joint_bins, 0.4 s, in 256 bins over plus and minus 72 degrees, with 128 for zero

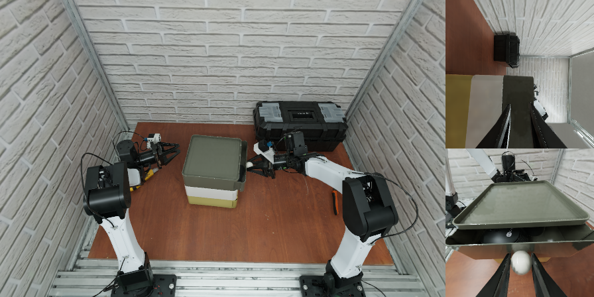R joints 16 105 70 -11 -61 -42, 377 -51 177, 9 93 -35, 99 -11 -3, 29. L joints 14 116 57 57 78 -90, 447 243 185, 42 -91 -1, 3 1 100, 30. Camera -122 59 880, 64 0 -77, 1 -100 1

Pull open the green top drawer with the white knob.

106 130 137 71 119 74 29 128 128 128 128 128 128 83
